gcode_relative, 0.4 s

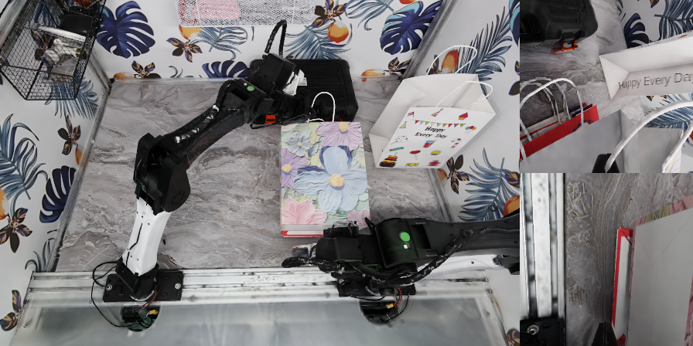R 57 -154 137, 35 29 -89, 92 4 38, 0. L 401 -147 216, 24 -76 -60, -27 -65 71, 3. Camera -138 4 837, 50 -1 -87, -2 -100 0

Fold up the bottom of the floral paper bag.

T1 G91 G1 X14.1 Y-5.5 Z-12.0 A-0.7 B-0.1 C-0.1 S0.0
T2 G91 G1 X1.5 Y-7.3 Z-17.3 A1.3 B1.0 C0.4 S0.0
